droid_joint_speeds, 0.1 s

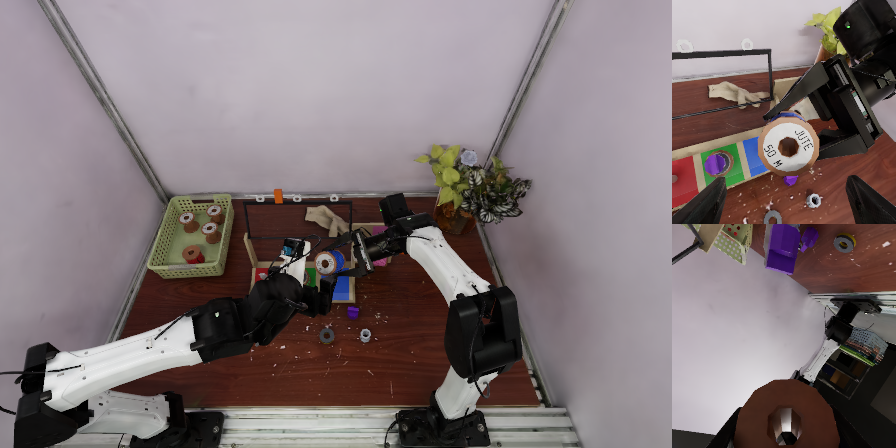R joints 16 98 82 -52 -72 81, 300 -54 259, -16 94 -30, -82 -29 -50, 53. L joints -66 76 68 -23 -34 -30, 242 -18 299, 79 -44 -43, -40 -90 18, 85. Camera -112 -68 900, 63 0 -77, -1 -100 -1

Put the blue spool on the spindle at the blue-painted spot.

[0.01, 0.00, -0.01, 0.03, 0.00, 0.03, 0.87, 0.13, 0.20, 0.02, 0.24, 0.09, 0.10, 0.07]
